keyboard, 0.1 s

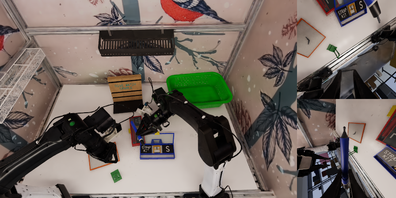R -48 684 362, -75 53 -40, 49 85 20, 13. L -148 662 240, 36 93 -12, 83 -38 -41, 26. Camera 876, -1 77 63, 100 1 0

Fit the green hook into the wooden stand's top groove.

R> d4 f2 i3 q3 l1 x13 L> a3 f3 s5 i3 e2 j1 z2
